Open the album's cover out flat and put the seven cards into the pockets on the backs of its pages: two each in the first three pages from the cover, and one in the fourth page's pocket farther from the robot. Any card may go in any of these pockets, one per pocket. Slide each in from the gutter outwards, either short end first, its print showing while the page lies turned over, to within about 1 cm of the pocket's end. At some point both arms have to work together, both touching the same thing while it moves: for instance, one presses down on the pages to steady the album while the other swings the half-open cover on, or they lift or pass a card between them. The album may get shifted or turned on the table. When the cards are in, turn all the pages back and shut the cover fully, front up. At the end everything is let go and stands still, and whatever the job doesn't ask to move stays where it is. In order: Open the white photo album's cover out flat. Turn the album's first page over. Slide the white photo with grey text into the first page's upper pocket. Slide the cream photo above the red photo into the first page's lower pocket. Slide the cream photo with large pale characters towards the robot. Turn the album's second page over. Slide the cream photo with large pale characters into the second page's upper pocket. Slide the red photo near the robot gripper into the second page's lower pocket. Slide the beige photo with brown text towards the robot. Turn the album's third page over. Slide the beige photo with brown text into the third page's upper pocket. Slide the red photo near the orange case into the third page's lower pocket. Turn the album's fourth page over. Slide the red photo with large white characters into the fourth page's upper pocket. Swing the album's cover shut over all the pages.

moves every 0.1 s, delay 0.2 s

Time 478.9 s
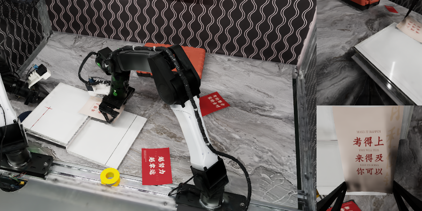C544 R460718469482598505538502592092 L398728498581557515531480407000

R491502504501500501500
R490502505501500502500
R493502504
R493501504
R491501504
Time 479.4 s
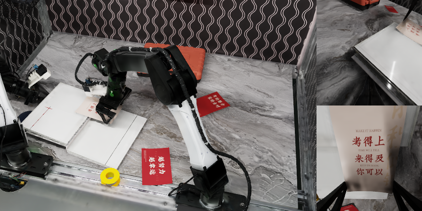C544 R457719469482598505537502593092 L398728498581557515531480407000

R491501504501500502500
R491500504
R491499505
R490499506
R490499505
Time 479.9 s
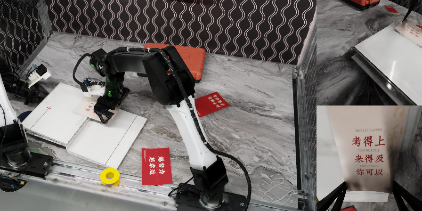C544 R455719470482598505537502593092 L398728498581557515531480407000

R490498504
R491498504
R490499505
R490499505
R491499505
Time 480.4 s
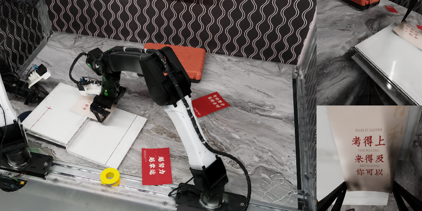C544 R452719472481598505537502593092 L398728498581557515531480407000

R491499504
R490498504501500502500
R491499504
R490499505
R489499506
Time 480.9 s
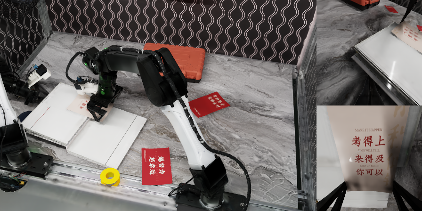C544 R449719473481598505538502593092 L398728498581557515531480407000

R489499505
R490499505
R490499504
R490499505
R493499503
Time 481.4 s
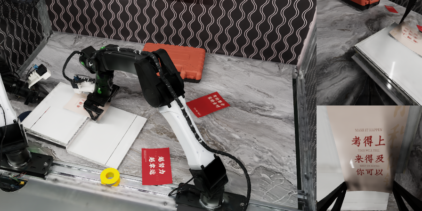C544 R446719474481598506537502593092 L398728498581557515531480407000

R495500502
R497500502
R498500502
R498500502
R498500502
R498500502
R498500502
R498500502
R498500502
R498500501
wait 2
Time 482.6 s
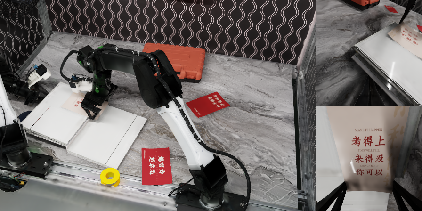C544 R444719475480598506538502593092 L398728498581557515531480407000

R499500501500500501514
hold
hold
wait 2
R502500498
R502500498
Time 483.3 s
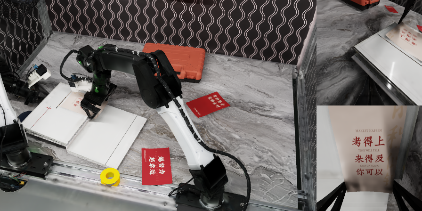C544 R444719476479598507538502593093 L398728498581557515531480407000

R502500498
R502498498
R502496498
R501494498
R501492499
R501491499
R501490499
R500491499
R500493499
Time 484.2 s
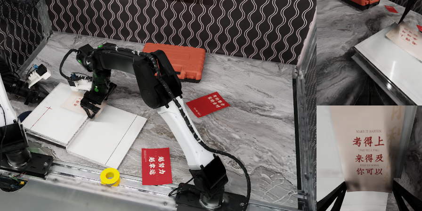C544 R444718476479598507538502593093 L398728498581557515531480407000

R501495499
R502497499
R501497499
R501497499
R501497499
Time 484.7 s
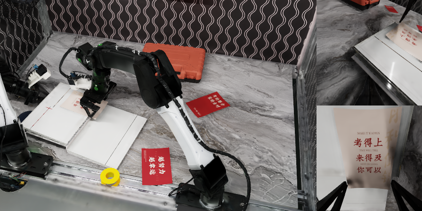C544 R444717476479598506538502593093 L398728498581557515531480407000

R501497500
R500497500
R500497501
R500498501
hold
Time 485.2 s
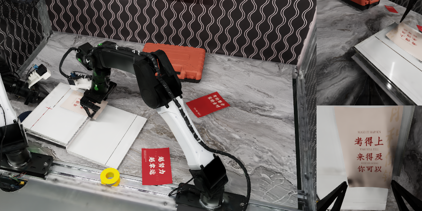C544 R444717475479598506537502593093 L398728498581557515531480407000

hold
R505497498501500502495
R509496496502500504495
R514496493505500509495
R515491494508501515495
R513490498510501519495
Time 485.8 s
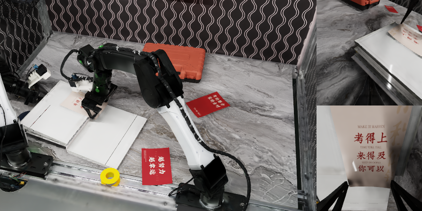C544 R446718473478597505537503593088 L398728498581557515531480407000

R506489504512500521495
R497488509512499519495
R492492510511499515495
R490495510509498513495
R493498507508499510495
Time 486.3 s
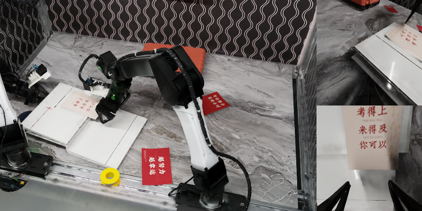C544 R453719469464592512539504592079 L398728498581557515531480407000

R496499506507499509495
R496498505507499508495
R496497506506499508495
R496495506506499507495
R497493505505499506495
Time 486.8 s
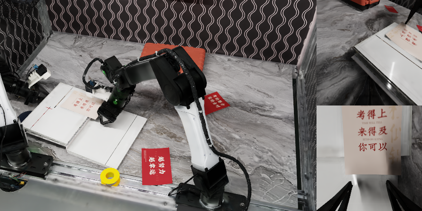C544 R453723470457589514539504592070 L398728498581557515531480407000

R497491504505499505495
R498491503504499504495
R499491503504499503495
R499491502503500503495
R500492502503500502495
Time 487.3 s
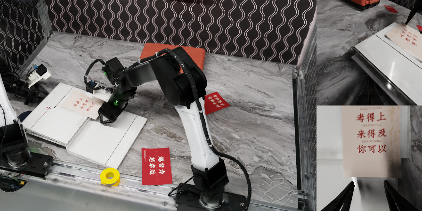C544 R452723470454588516538503592061 L398728498581557515531480407000

R500495502
hold
R501502500
R501503499
R500502499
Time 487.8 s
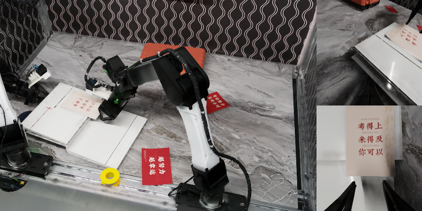C544 R452721471452586519538501592057 L398728498581557515531480407000

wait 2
R497502501
R495503502
R494503503
R492504505
R490504506499500498500
R490505506
R491508503497500495500
R492510500496500493500
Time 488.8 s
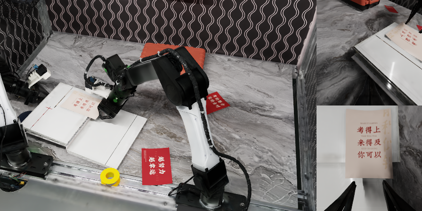C544 R450719473451585520538500593057 L398728498581557515531480407000

R494511499496501493500
R494511499496501492500
R495512499495501491500
R496512499495501492500
R496513498495502491500
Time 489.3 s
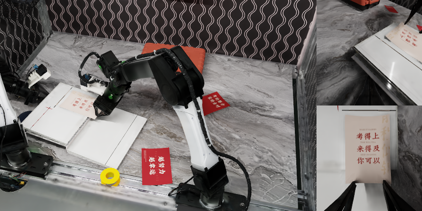C544 R447718475455587518537500593057 L398728498581557515531480407000

R498513497494502489500
R496512498494502487500
R496512498493501486500
R499513496492502485500
R501514495492502484500
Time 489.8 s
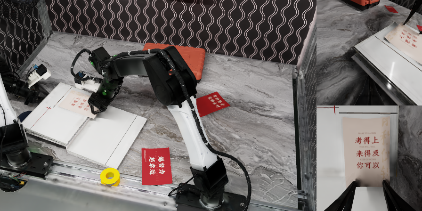C544 R443717477461591516537500593057 L398728498581557515531480407000

R503515494491502483500
R503515493491502482500
R506516492492502485500
R509516490493502488500
R511517489494501491500
